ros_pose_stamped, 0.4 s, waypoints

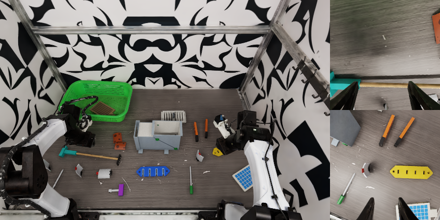R 261 -307 175, 38 17 -91, 42 -91 0, 32. L 323 316 69, 15 -3 -99, -17 -99 0, 72. Camera -108 -57 884, 62 -1 -79, -1 -100 1
right_pose: {position: {x: 0.2605, y: -0.3073, z: 0.1747}, orientation: {x: -0.954, y: -0.210, z: -0.207, w: 0.046}}
right_gripper: {position: 0.0319}
left_pose: {position: {x: 0.3229, y: 0.3165, z: 0.0690}, orientation: {x: 0.993, y: -0.084, z: 0.077, w: 0.007}}
left_gripper: {position: 0.0715}

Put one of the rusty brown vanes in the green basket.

right_pose: {position: {x: 0.2605, y: -0.3072, z: 0.1748}, orientation: {x: -0.954, y: -0.211, z: -0.207, w: 0.046}}
left_pose: {position: {x: 0.3340, y: 0.1738, z: 0.0618}, orientation: {x: 0.993, y: -0.023, z: 0.120, w: 0.005}}
left_gripper: {position: 0.0718}
